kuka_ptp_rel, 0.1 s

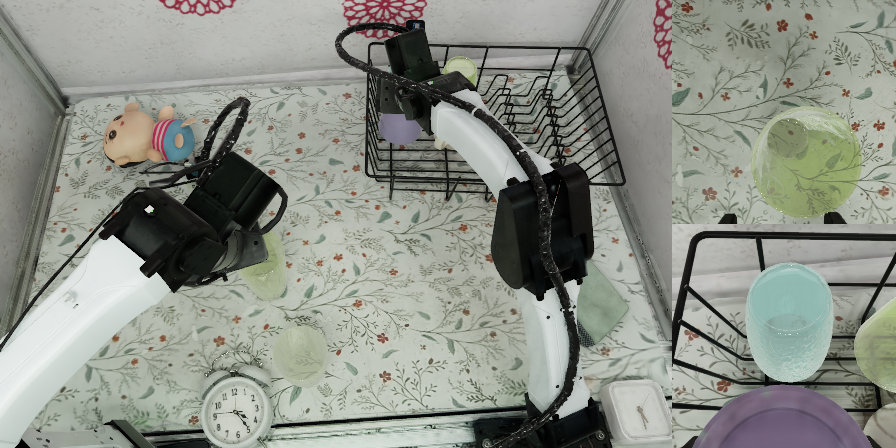R joints 17 132 116 -33 16 18, 594 -162 143, 72 -6 -69, -10 -99 -1, 68. L joints -41 84 82 -70 -17 -53, 265 133 215, 43 2 -90, 22 -97 8, 39. Camera -40 -3 835, 47 -1 -88, -7 -100 -2

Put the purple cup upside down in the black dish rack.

R: PTP_REL {A1 0.00, A2 -0.09, A3 -0.07, A4 -0.01, A5 0.05, A6 0.04}
R: GRIP(45.8)
L: PTP_REL {A1 -0.01, A2 -0.10, A3 -0.17, A4 0.07, A5 -0.02, A6 0.04}
L: GRIP(40.4)
